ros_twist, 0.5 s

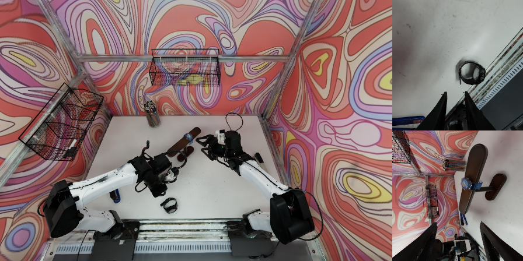R 332 -86 223, 50 80 -35, -14 -32 -94, 74. L 149 104 103, -4 -16 -99, -80 -58 13, 29. Camera -125 -61 899, 63 0 -78, -1 -100 0

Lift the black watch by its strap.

right_twist: {linear: {x: 0.000, y: 0.000, z: 0.000}, angular: {x: 0.00, y: 0.00, z: 0.00}}
right_gripper: {position: 0.074}
left_twist: {linear: {x: -0.017, y: -0.033, z: -0.106}, angular: {x: 0.14, y: 0.09, z: -0.14}}
left_gripper: {position: 0.028}
